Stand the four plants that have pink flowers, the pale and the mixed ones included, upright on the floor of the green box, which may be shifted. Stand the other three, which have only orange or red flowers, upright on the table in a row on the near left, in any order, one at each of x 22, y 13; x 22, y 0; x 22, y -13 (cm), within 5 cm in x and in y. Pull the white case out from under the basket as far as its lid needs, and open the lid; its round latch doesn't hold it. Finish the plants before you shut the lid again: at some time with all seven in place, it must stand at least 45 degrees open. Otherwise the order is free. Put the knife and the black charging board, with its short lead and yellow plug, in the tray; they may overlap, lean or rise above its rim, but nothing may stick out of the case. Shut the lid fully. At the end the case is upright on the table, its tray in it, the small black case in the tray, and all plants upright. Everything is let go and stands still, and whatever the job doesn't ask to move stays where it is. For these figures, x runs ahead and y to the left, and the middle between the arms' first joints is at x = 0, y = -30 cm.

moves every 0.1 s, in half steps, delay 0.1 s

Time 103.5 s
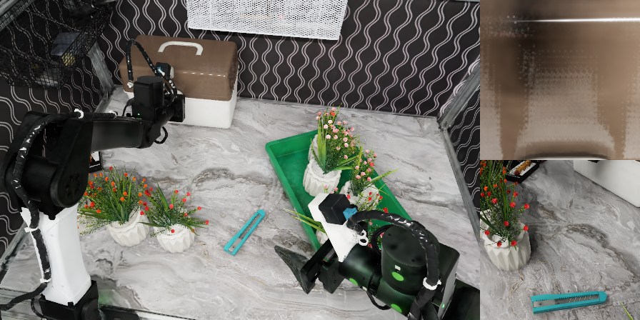C552 R520618307434537566571501571100 L450645422512540591599500487048

L501490507503500499460
L502490496
L503490484
L504490460
L509492436
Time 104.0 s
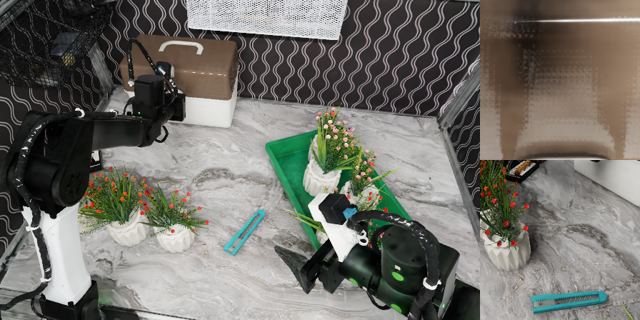C552 R520618307434537566571501571100 L450645422512540591599500487048

L508492412
L509492401
L514492399
L516492400
L516492400
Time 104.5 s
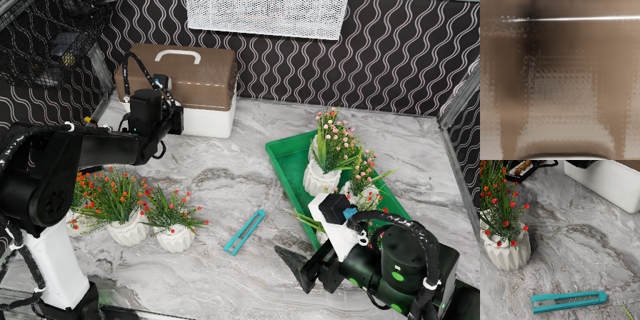C552 R520618307434537566571501571100 L450645409510540591599501488048

L518492399
L518492401
L518492401
L516492400
L516492400
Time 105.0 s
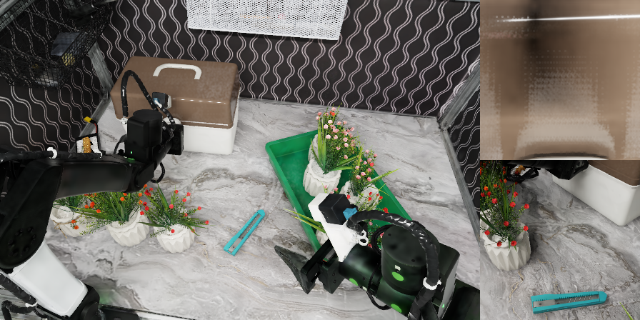C552 R520618307434537566571501571100 L452645392510540591599502488048

L515492402
L512492403
L512492409
L509492414
L506492433
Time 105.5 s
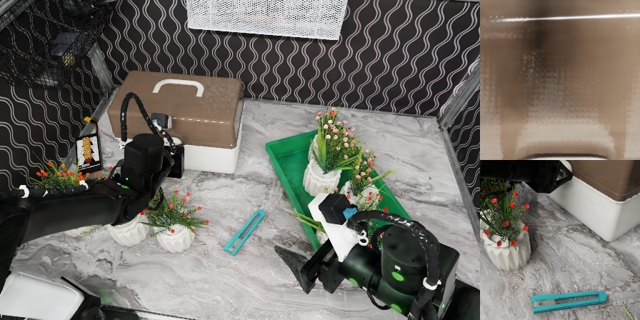C552 R520618307434537566571501571100 L454645375511540591599502487048

L504492447
L502492466
L499492478
L498492484504498495523
L498492484504498495523
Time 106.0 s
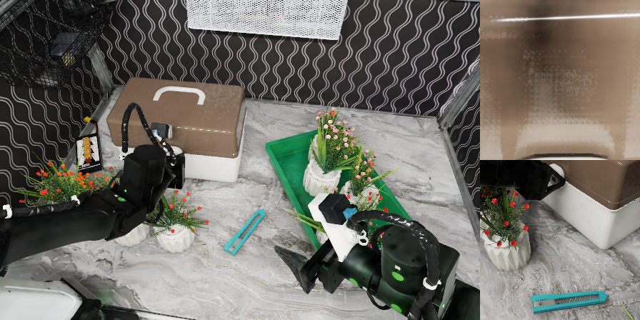C552 R520618307434537566571501571100 L455645369511541591599502487048

L498492484504498495521
L493494486
L492500488
L493506490
L497500488
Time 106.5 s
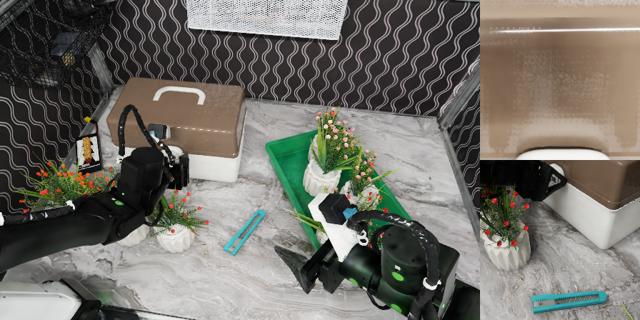C552 R520618307434537566571501571100 L455643367512538592599500487069

L497490483
L493464475497500501500
L490452469492500503500
L487440475489500506471
L490428487486500507471
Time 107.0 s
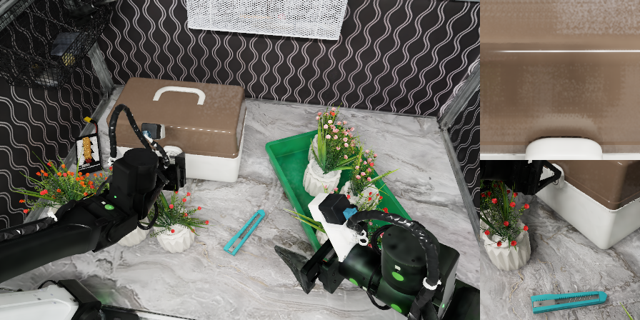C552 R520618307434537566571501571100 L455636364512536592599498488063

L485430504483500508484
L480440515481502509500
L473456532481502509500
L472466543481504509500
L478482554483508510500
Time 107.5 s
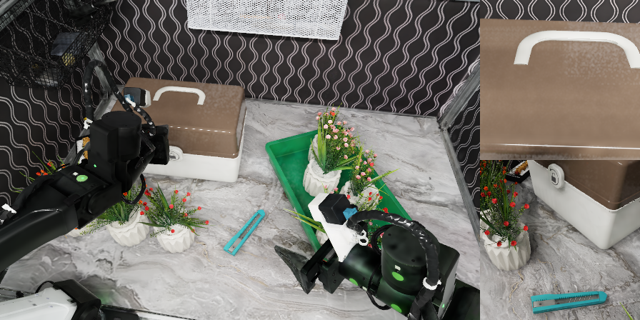C552 R520618307434537566571501571100 L451617368510537592600497491041

L483490554484510511500
L490494542488512508500
L495494537490512507500
L496492533492510503500
L497492531494510504500
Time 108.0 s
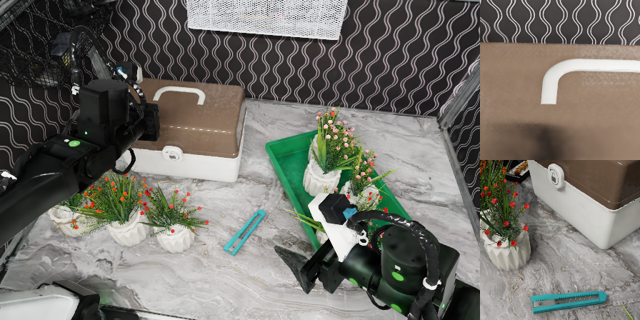C552 R520618307434537566571501571100 L446614377509542590600499491041

L499494528494508504500
L498496523496508505500
L500496520497508503500
L498498519497506503500
L499494522497506503500
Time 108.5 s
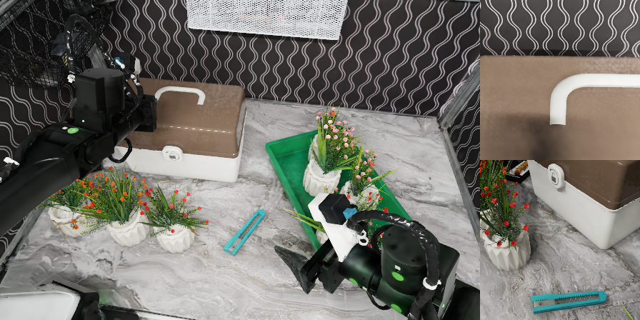C552 R520618307434537566571501571100 L444613381510543590599499490041

L498492523497506503500
L500494520497506503500
L501498513497506503500
L503502508497506503500
L503500508497506503500
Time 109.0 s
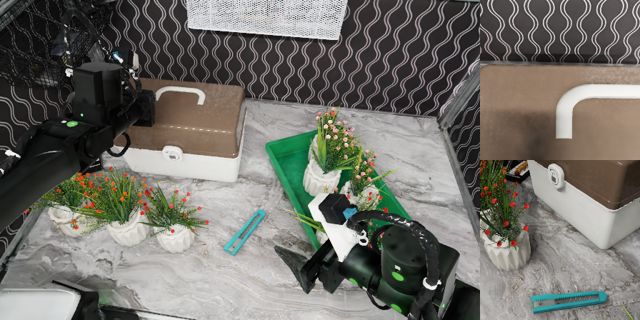C552 R520618307434537566571501571100 L443611384510542590599499490041

L503500508497506503500
L503500508497504503500
L502502505
hold
hold
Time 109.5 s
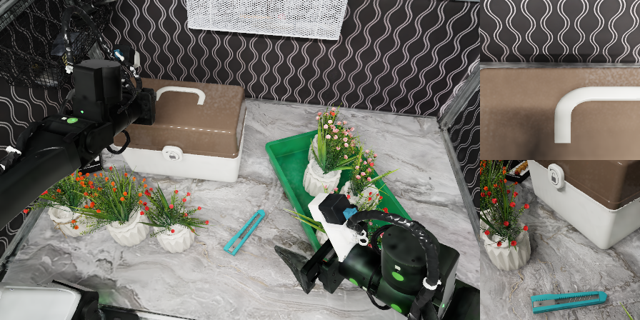C552 R520618307434537566571501571100 L444611385511543590599500488041

hold
hold
hold
hold
L501502507498500499500
L502504516
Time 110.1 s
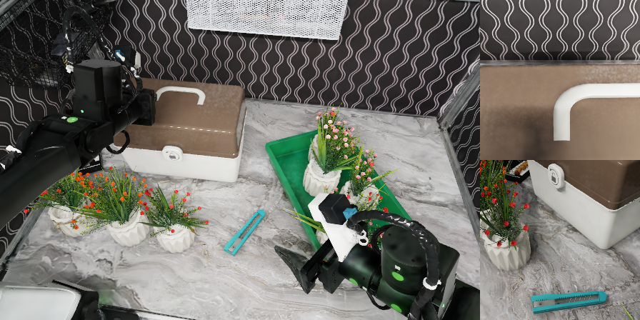C552 R520618307434537566571501571100 L444612385511544589599500487041

L505512533494500499500
L508518547489500500500
L510524557487500501500
L511530559487502501500
L508538545491502500500
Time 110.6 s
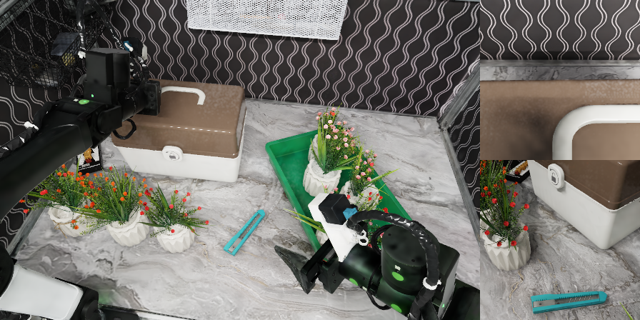C552 R520618307434537566571501571100 L445614394511549587599500488041

L507542534494502499500
L505540519
L504534515
L502526510
L502530505
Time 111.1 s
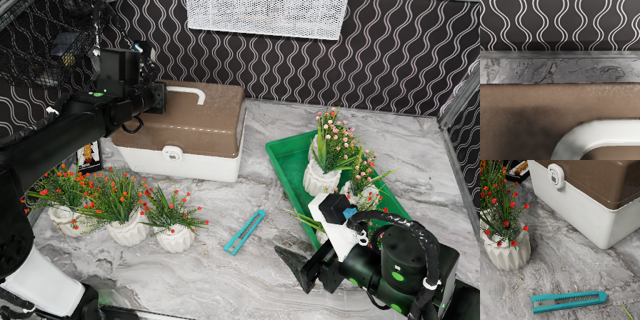C552 R520618307434537566571501571100 L446621399511553584599500487041

L501526503502500501490
L502522501500500500490
L501522498499500502494
L501522498
L501522498
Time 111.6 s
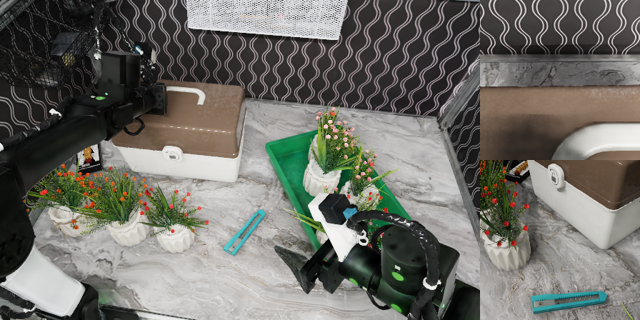C552 R520618307434537566571501571100 L446622400512551585599500487031

L501522498
L502522496497500501470
L501522494496500500470
L503522493494500499485
L501522492492500499485
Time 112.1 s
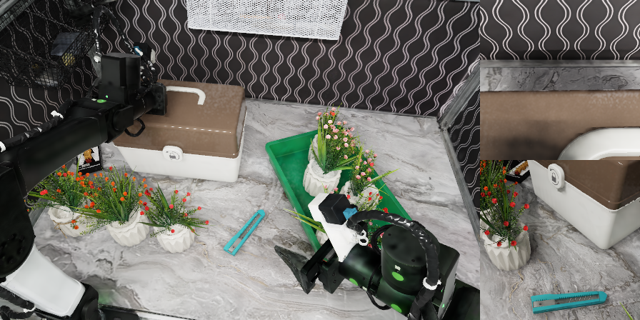C552 R520618307434537566571501571100 L445622401511549587599500487016

L501522492491500500485
L500514491491500500490
L500506489491500500490
L500494491484500502490
L500480491479500502490
L500470500470500504490
L501464507463500504490
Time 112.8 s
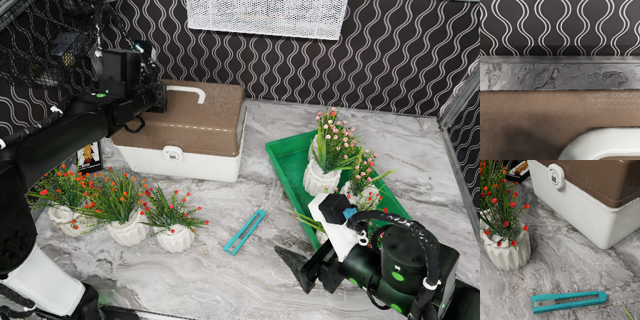C552 R520618307434537566571501571100 L446621401510553584599500488016

L503462512458502506490
L505462513456502505490
L505464513456502505490
L503466512458502506490
L503470503468502503490
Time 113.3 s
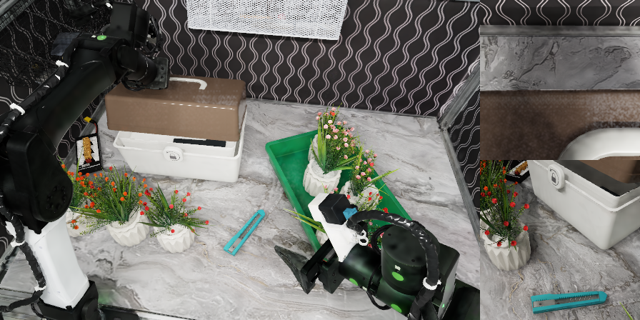C552 R520618307434537566571501571100 L446617408508574566599500488016

L500472496475500502490
L498474486487500501525
L498476479491500500525
L497478477496500500520
L496480485
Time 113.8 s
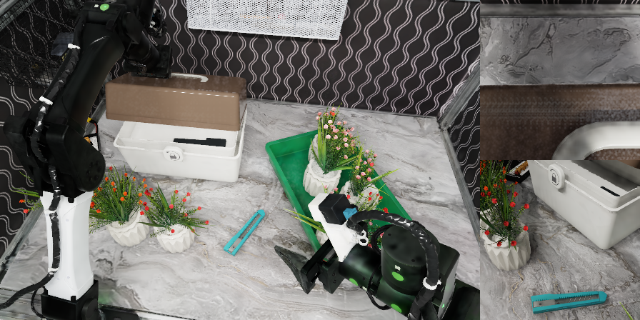C552 R520618307434537566571501571100 L447616410508583556599500487039

L497482492
L498482495
L499476493504500500500
L499470493507502499500
L503454479512506497500
